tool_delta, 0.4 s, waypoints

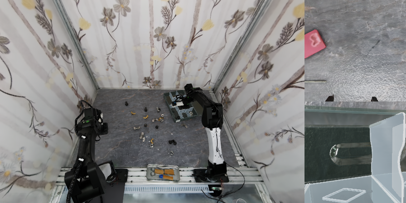R 244 851 635, -35 93 11, -23 -20 95, 17. L -308 747 366, -6 93 37, 98 -1 18, 40. Camera 884, 1 77 63, 100 -2 0

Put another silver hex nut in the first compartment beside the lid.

R499505496498500499515 L500500500499500501501
